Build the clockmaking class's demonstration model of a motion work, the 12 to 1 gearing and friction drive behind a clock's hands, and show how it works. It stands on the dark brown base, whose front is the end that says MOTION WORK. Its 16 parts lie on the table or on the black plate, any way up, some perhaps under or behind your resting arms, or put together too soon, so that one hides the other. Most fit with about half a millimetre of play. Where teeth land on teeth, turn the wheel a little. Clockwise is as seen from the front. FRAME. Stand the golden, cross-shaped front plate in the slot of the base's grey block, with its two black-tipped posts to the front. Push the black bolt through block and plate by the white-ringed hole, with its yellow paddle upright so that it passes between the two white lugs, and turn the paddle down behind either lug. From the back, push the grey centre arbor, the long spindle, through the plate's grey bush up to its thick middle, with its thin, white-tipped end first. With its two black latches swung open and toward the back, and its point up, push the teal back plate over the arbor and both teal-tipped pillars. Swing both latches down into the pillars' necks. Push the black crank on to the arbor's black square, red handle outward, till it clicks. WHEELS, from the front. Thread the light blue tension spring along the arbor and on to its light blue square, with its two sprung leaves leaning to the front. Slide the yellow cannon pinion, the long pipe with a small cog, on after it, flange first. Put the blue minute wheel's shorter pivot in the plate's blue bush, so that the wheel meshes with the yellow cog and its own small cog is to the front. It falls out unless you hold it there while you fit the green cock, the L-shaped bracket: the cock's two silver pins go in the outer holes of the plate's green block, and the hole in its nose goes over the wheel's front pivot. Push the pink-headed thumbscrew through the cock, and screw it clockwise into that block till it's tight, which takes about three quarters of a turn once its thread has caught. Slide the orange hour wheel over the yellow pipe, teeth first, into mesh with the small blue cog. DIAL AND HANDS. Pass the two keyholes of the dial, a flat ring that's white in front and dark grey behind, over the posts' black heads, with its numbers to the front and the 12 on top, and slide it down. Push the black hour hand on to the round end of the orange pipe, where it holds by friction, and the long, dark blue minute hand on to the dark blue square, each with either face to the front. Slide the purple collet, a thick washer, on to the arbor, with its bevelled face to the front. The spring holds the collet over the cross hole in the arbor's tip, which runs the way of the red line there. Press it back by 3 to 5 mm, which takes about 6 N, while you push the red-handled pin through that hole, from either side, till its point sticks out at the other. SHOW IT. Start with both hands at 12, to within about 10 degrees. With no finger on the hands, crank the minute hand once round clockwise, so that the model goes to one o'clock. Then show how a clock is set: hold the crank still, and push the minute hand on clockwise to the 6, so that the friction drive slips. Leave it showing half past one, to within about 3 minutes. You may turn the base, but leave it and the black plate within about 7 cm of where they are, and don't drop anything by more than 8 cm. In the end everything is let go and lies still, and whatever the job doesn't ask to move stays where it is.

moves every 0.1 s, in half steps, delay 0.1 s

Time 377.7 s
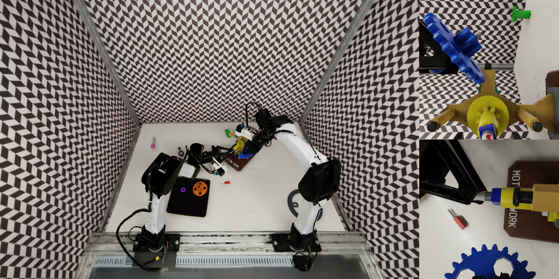C551 R537675373453588505556526578011 L524680378597502525499600494033

R430522529504504504490
R414522532506502506490
R426518527506502504490
R423520523506502506490
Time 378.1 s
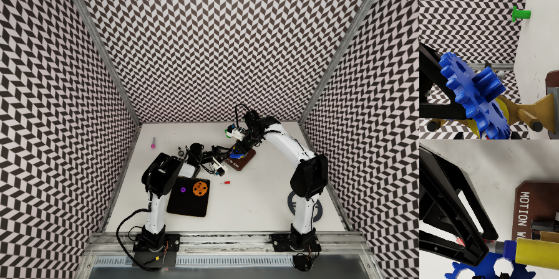C551 R529679376453588505557526578011 L523681379596503526499600493033

R413524520507502508490 L508494497
R395532519507498510490 L514490493
R391532520509494511490 L512488493504504496500
R367540519509490517490 L514482493508504495500
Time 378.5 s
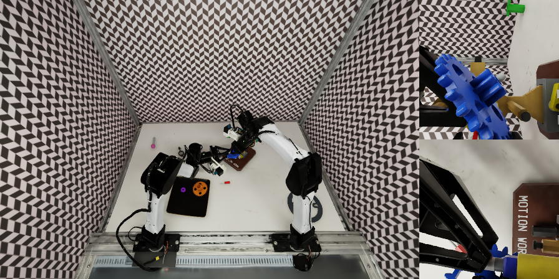C551 R527681377459591506564524573011 L521684380596506528497599489034

R373534515512486523490 L515476491510506493500
R377530515512484525490 L515474489512506493500
R379530515512480529490 L517474489512508493500
R381530514512478529490 L517474489512508493500
